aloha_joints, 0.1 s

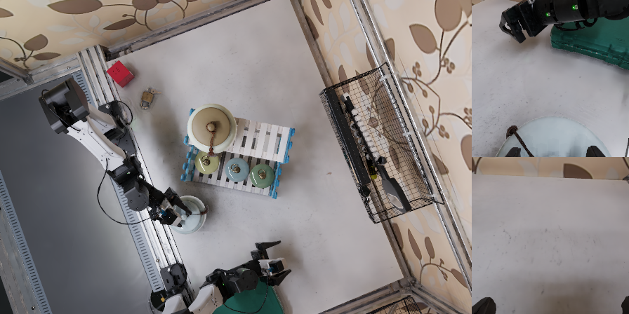R joints 4 88 18 47 8 -1, 371 -302 85, 92 -7 -39, -5 -100 6, 90. L joints -78 77 30 20 -17 -8, 125 -58 147, 46 -78 -42, -86 -50 0, 45. Camera 326 3 1296, 2 5 -100, 93 -36 0
[-1.363, 1.340, 0.525, 0.354, -0.301, -0.142, 0.49, 0.077, 1.535, 0.309, 0.822, 0.142, -0.024, 1.00]

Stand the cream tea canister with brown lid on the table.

[-1.371, 1.240, 0.555, 0.189, -0.306, -0.160, 0.50, 0.077, 1.535, 0.309, 0.822, 0.142, -0.024, 1.00]
